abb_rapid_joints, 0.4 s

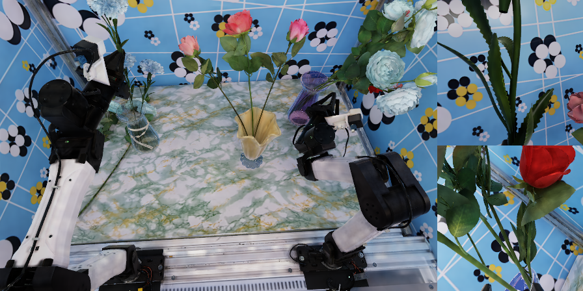R joints 14 95 36 79 50 39, 411 -343 263, 76 -61 22, -21 -56 -80, 27. L joints -2 70 68 16 20 6, 400 236 469, 90 -37 22, -33 -93 -18, 3. Camera -88 29 827, 53 -1 -85, -5 -100 -2
T_ROB_R: MoveAbsJ [13.5,94.9,35.9,79.2,49.5,39.4], vmax, fine, tool0;
T_ROB_R: g_MoveTo 27.4;
T_ROB_L: MoveAbsJ [-1.7,69.7,67.7,15.8,20.0,5.9], vmax, fine, tool0;
T_ROB_L: g_MoveTo 3.2;

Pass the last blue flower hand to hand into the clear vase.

T_ROB_R: MoveAbsJ [9.6,98.1,38.9,79.0,52.3,42.3], vmax, fine, tool0;
T_ROB_R: g_MoveTo 28.1;
T_ROB_L: MoveAbsJ [-1.7,69.5,67.7,15.9,20.0,5.8], vmax, fine, tool0;
T_ROB_L: g_MoveTo 0.0;
